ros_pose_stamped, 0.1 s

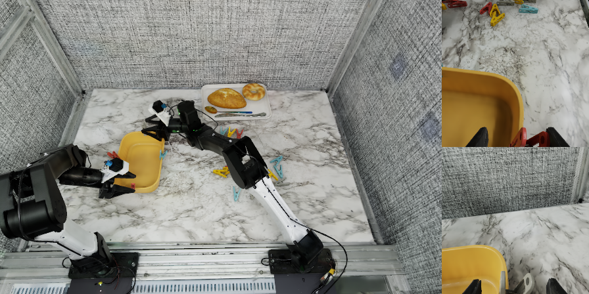R 476 219 93, 10 99 -12, 99 -11 -9, 49. L 231 236 100, 10 -84 -53, -99 -12 1, 50. Camera -158 -32 886, 56 -3 -83, -2 -100 2
right_pose: {position: {x: 0.4757, y: 0.2186, z: 0.0929}, orientation: {x: -0.577, y: -0.477, z: -0.471, w: 0.466}}
right_gripper: {position: 0.0494}
left_pose: {position: {x: 0.2313, y: 0.2363, z: 0.0999}, orientation: {x: 0.656, y: -0.578, z: 0.360, w: 0.325}}
left_gripper: {position: 0.0495}

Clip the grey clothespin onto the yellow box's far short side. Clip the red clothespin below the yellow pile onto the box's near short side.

right_pose: {position: {x: 0.4729, y: 0.2196, z: 0.1009}, orientation: {x: -0.562, y: -0.485, z: -0.474, w: 0.473}}
right_gripper: {position: 0.0500}
left_pose: {position: {x: 0.2312, y: 0.2362, z: 0.1000}, orientation: {x: 0.656, y: -0.579, z: 0.360, w: 0.325}}
left_gripper: {position: 0.0502}
